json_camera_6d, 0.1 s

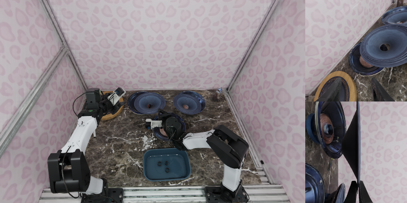R 44 57 904, -34 -64 69, -5 -73 -69, 2. L -177 -12 845, 51 -30 81, 66 74 -15, 49. Camera 906, 0 -64 -77
{"right": {"position": [0.044, 0.057, 0.904], "rotation": [-0.941, 0.262, -0.214, -0.046, -0.726, -0.687], "gripper": 0.002}, "left": {"position": [-0.177, -0.012, 0.845], "rotation": [0.552, -0.606, -0.573, 0.659, 0.738, -0.146], "gripper": 0.049}}

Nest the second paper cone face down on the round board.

{"right": {"position": [0.059, 0.060, 0.856], "rotation": [-0.754, 0.496, -0.431, -0.021, -0.673, -0.739], "gripper": 0.000}, "left": {"position": [-0.168, -0.012, 0.818], "rotation": [0.623, -0.210, -0.753, 0.437, 0.892, 0.113], "gripper": 0.050}}
